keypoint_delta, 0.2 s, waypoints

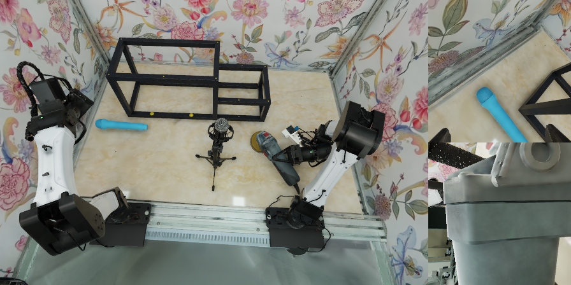R 243 789 358, -96 29 -5, 27 92 27, 56. L -455 607 458, -37 64 67, 65 -33 68, 79. Camera 848, 1 88 48, 100 -1 0

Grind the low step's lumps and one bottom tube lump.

R501504500512543508492469486 L500500500497501497503498503
